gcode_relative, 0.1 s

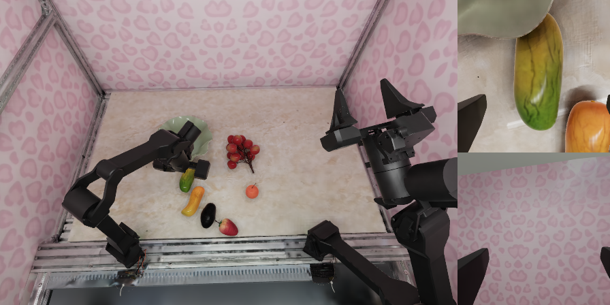R 157 -263 570, 90 23 38, 25 -97 0, 86. L 260 130 82, 14 -5 -99, -27 -96 1, 86. Camera -170 -14 901, 53 -1 -85, -3 -100 0

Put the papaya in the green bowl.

T2 G91 G1 X3.6 Y0.6 Z-5.7 A0.0 B0.0 C1.0 S69.7
